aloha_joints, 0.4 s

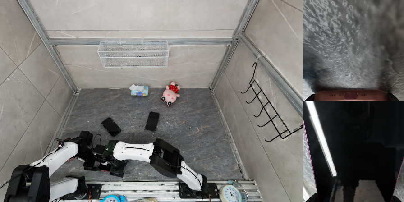R joints 75 128 102 -67 0 -4, 111 103 33, -2 -3 -100, 98 -20 -1, 71. L joints -5 70 29 -51 22 -83, 139 231 17, -8 -37 -93, 98 -19 -1, 74. Camera -117 -57 888, 64 -1 -77, -1 -100 0
[-0.080, 1.220, 0.503, -0.896, 0.387, -1.447, 0.81, 1.311, 2.235, 1.788, -1.163, 0.001, -0.072, 0.77]

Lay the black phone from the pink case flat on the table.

[-0.080, 1.220, 0.503, -0.896, 0.387, -1.447, 0.36, 1.310, 2.228, 1.817, -1.178, 0.002, -0.071, 0.60]
